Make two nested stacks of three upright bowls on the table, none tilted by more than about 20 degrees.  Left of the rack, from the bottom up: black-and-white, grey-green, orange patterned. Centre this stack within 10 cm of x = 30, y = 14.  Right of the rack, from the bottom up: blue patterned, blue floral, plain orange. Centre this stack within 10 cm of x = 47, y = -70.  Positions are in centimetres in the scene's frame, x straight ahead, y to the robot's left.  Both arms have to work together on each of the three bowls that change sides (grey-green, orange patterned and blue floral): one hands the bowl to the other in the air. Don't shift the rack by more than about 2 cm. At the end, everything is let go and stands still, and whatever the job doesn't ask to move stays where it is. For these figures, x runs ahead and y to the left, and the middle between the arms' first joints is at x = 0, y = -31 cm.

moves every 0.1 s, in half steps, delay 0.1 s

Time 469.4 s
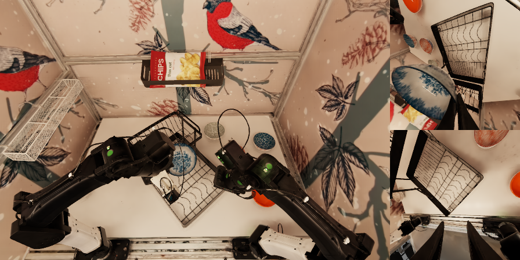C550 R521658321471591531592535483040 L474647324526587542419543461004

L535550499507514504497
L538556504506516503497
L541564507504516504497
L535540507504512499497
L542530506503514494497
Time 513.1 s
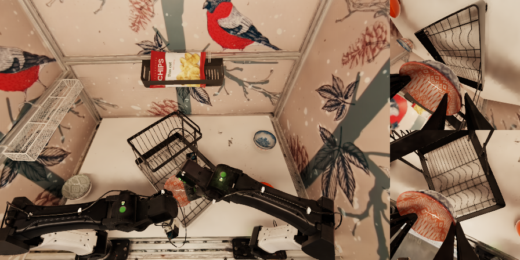C550 R496667322473587540592512536004 L472673311526573563418551474028

L501506499499500499472
L503502500499500499489
L506498500
L506498500
L506498500
L506498500
L506498500
R499500499499500501521 L506498500
R499500499499500501521 L506498500
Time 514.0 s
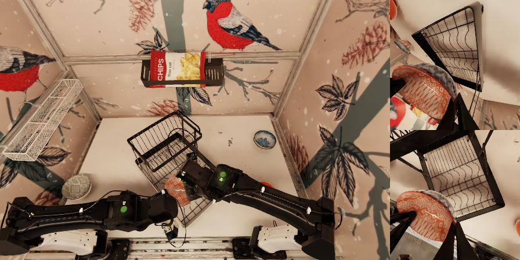C550 R496667323473587541593512536008 L472674311526575561417550474005

R499500499499500501515 L504496501
R507504496 L499494504
R508506494 L494494506
R508506494 L494494506
R516484484 L494494506
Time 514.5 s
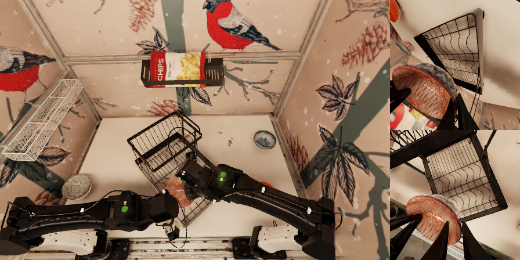C550 R495666323471586541592514536023 L473674310527575560418551474005

R524462476 L494494506
R533444470497500494507 L494494506
R535432470499502496507 L496494504
R559458477496506490507 L477488489503498497496
R579488486490510482500 L458482475500498494496
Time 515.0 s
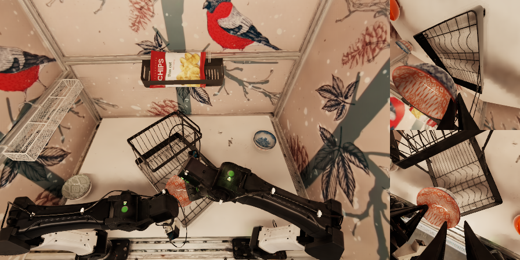C550 R498657319470587540592516536031 L472674311527574561419552473005

R595518496484514476505 L438474460497496489496
R598534501482516476500 L428472451496494487496
R593548503480514477505 L422476453493490487496
R589560499477508475500 L417484459492488489496
R582562503477506475500 L409490469490484487496
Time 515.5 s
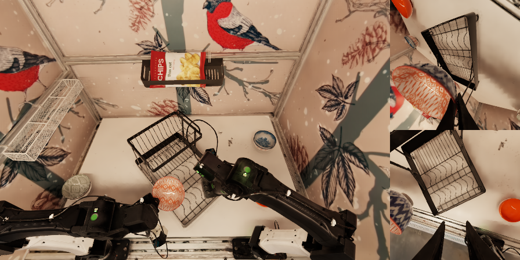C550 R516662320483592535597509522038 L461666303535571561427562470005

R576562506479504476500 L405492473490482487496
R574562506480502477500 L402496482489476486496
R574562506480502477500 L404502489487474487496
R572560507479502479500 L402510501486466489496
R571558508480502480500 L402514507484462490496
